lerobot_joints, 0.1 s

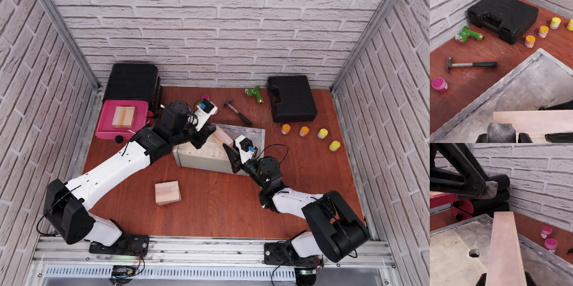R joints 32 85 23 61 -13 0, 327 -60 186, 71 70 -2, 70 -71 0, 21. L joints -37 87 74 -20 8 5, 354 7 250, 57 -61 -55, -73 -69 1, 22. Camera -94 -28 961, 48 2 -88, 6 -100 1
{"right_j1.pos": 32.0, "right_j2.pos": 85.0, "right_j3.pos": 23.4, "right_j4.pos": 61.2, "right_j5.pos": -12.8, "right_j6.pos": -0.4, "right_grip.pos": 23, "left_j1.pos": -36.6, "left_j2.pos": 86.6, "left_j3.pos": 74.1, "left_j4.pos": -20.5, "left_j5.pos": 8.4, "left_j6.pos": 5.4, "left_grip.pos": 25}

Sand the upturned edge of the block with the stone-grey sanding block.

{"right_j1.pos": 31.9, "right_j2.pos": 84.3, "right_j3.pos": 23.8, "right_j4.pos": 58.9, "right_j5.pos": -12.9, "right_j6.pos": -0.3, "right_grip.pos": 6, "left_j1.pos": -36.5, "left_j2.pos": 86.4, "left_j3.pos": 74.0, "left_j4.pos": -20.6, "left_j5.pos": 7.9, "left_j6.pos": 5.4, "left_grip.pos": 6}
